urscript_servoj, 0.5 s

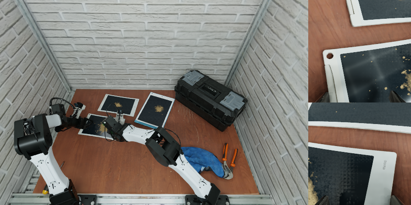R joints 55 145 112 -17 24 48, 410 165 23, 66 25 -70, 7 -96 -27, 69. L joints 21 118 67 -14 37 30, 445 361 23, 53 -44 -72, -39 -88 25, 69. Camera -122 -56 891, 64 0 -77, 0 -100 1
servoj([0.9642, 2.5254, 1.9497, -0.2933, 0.4178, 0.8374]) # right
rq_move(67) # right
servoj([0.3716, 2.0567, 1.1733, -0.2393, 0.6379, 0.5264]) # left
rq_move(67) # left

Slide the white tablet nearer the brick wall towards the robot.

servoj([0.9847, 2.4866, 1.9404, -0.2683, 0.3736, 0.8458]) # right
rq_move(64) # right
servoj([0.3360, 2.0131, 1.1369, -0.3000, 0.6744, 0.5008]) # left
rq_move(65) # left
